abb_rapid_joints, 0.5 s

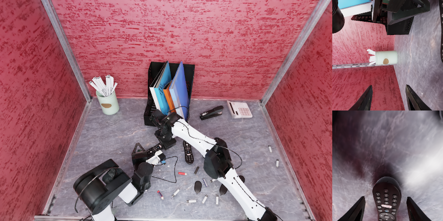R joints 44 154 148 -73 -1 100, 396 79 37, 12 12 -98, -82 -55 -17, 63. L joints -42 99 14 72 -54 79, 322 198 113, 97 21 -13, -12 -3 -99, 53. Camera -111 81 910, 65 -1 -76, -1 -100 1
T_ROB_R: MoveAbsJ [43.9,154.2,148.0,-73.4,-0.7,100.4], vmax, fine, tool0;
T_ROB_R: g_MoveTo 63.3;
T_ROB_L: MoveAbsJ [-42.2,98.5,13.9,71.6,-53.7,79.2], vmax, fine, tool0;
T_ROB_L: g_MoveTo 53.0;

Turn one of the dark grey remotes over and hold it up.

T_ROB_R: MoveAbsJ [43.9,155.2,145.9,-70.9,-0.9,99.9], vmax, fine, tool0;
T_ROB_R: g_MoveTo 54.9;
T_ROB_L: g_MoveTo 54.0;
